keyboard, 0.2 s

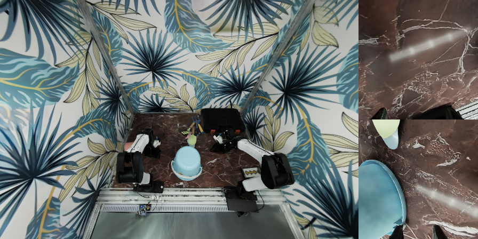R 254 823 372, -60 79 8, 80 59 12, 31. L -177 831 324, 18 97 -18, 94 -23 -27, 60. Camera 914, 0 77 64, 100 0 0

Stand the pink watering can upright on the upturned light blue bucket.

L> a3 r1 w21 i2 e2 j8 x1
